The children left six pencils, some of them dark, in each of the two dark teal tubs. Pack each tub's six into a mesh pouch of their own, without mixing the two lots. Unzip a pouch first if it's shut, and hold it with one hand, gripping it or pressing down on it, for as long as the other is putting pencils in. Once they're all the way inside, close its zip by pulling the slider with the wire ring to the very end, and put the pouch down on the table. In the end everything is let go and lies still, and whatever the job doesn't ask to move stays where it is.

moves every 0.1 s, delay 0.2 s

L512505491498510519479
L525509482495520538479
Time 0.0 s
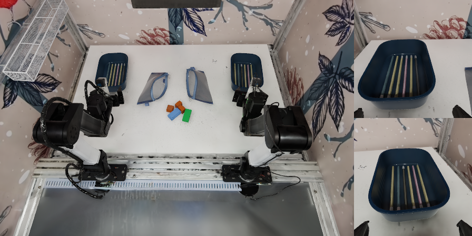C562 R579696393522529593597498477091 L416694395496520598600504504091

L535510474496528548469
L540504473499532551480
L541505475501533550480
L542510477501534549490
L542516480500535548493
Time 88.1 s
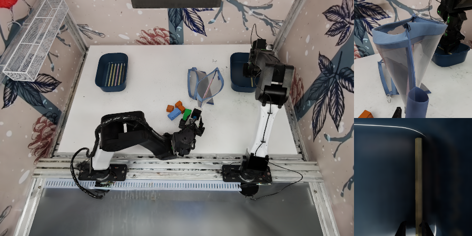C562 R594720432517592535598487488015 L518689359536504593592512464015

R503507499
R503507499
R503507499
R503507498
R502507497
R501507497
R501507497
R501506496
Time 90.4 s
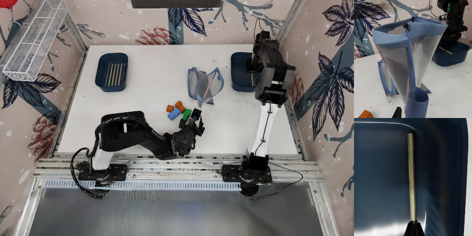C562 R596709430516595527598488484000 L518689359536504593592512464015

R449407444510517511500
R449406448513518510500
R452411447513519510500
R451422444511518510500
R449430441509517511500
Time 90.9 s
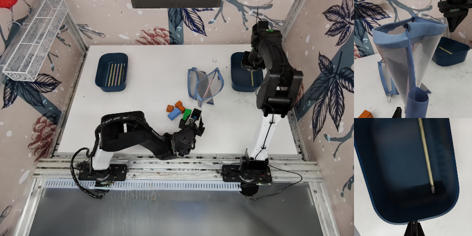C562 R579685413511596527594499467000 L518689359536504593592512464015

R444440441507515511500
R441448440505513511500
R438459441503510510500
R438468441501508510500
R439474443500505509500
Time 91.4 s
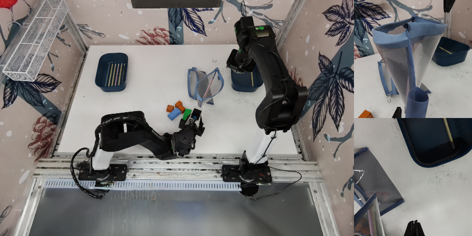C562 R555668395504596529588510455000 L518689359536504593592512464015

R441477446500503508500
R449477454502501507500
R458476461503499507500
R478475475505501506500
R493475486507503506500
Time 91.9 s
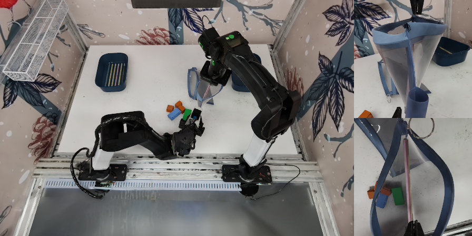C562 R528667377498598521589512456000 L518689359536504593592512464015

R501474493508503506500
R502474495508502506500
R502475495508502505500
R502474495508501505500
R502476495507501505500
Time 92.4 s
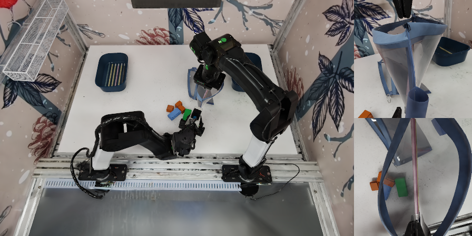C562 R523667373497598520589512455000 L518689359536504593592512464015

R501481496506500504500
R500488498504500502500
R499495501
R499499502
R500501502
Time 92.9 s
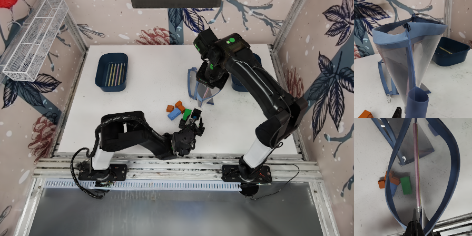C562 R524660371492596526587519455000 L518689359536504593592512464015

R500502502
R500502501
R500502501
R500502501
R499502501
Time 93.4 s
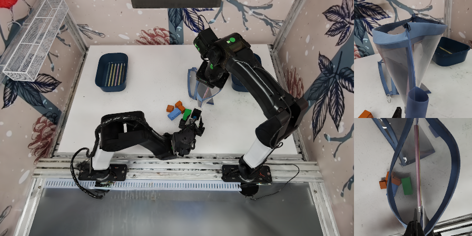C562 R524660372493596527587519455000 L518689359536504593592512464015

R499502501
R499502501
R500502500
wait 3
R511496518505496498516
R523492536511492497516
R541490554516493495512
R553489566519495495500
R558493568519494493500
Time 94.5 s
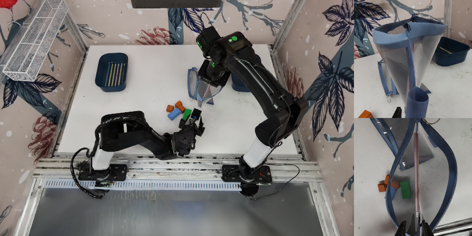C562 R528660376494595530589519458015 L518689359536504593592512464015

R558497567518493492500
R557508566515491490500
R556517566512490488500
R554528563509488487500
R552535560507486486500
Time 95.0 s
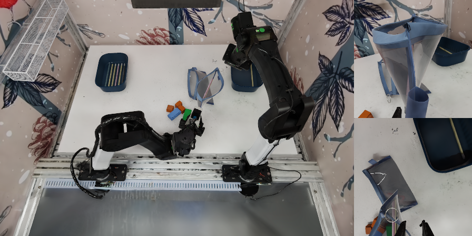C562 R554659399503589546590517461015 L518689359536504593592512464015

R549542556504484486500
R547545554503484486500
R546548553502484486500
R546549551501484486500
R545546550502486488500
